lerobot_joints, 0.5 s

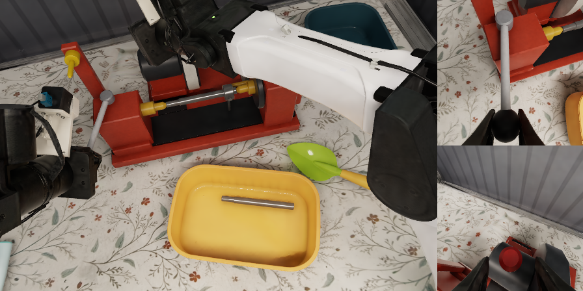R joints 33 129 114 -17 7 3, 550 30 196, 77 37 -52, 44 -90 0, 55. L joints -20 80 55 -26 0 -1, 353 178 144, 59 -21 -78, -33 -94 1, 28. Camera 61 -12 625, 48 -4 -88, -22 -97 -8
{"right_j1.pos": 32.5, "right_j2.pos": 128.6, "right_j3.pos": 114.2, "right_j4.pos": -17.0, "right_j5.pos": 6.5, "right_j6.pos": 3.2, "right_grip.pos": 59, "left_j1.pos": -19.7, "left_j2.pos": 79.6, "left_j3.pos": 54.9, "left_j4.pos": -26.0, "left_j5.pos": -0.2, "left_j6.pos": -1.0, "left_grip.pos": 30}

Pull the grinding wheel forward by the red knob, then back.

{"right_j1.pos": 32.5, "right_j2.pos": 132.5, "right_j3.pos": 119.7, "right_j4.pos": -20.7, "right_j5.pos": 6.3, "right_j6.pos": 2.9, "right_grip.pos": 58, "left_j1.pos": -19.7, "left_j2.pos": 79.6, "left_j3.pos": 55.0, "left_j4.pos": -26.0, "left_j5.pos": -0.2, "left_j6.pos": -1.1, "left_grip.pos": 23}
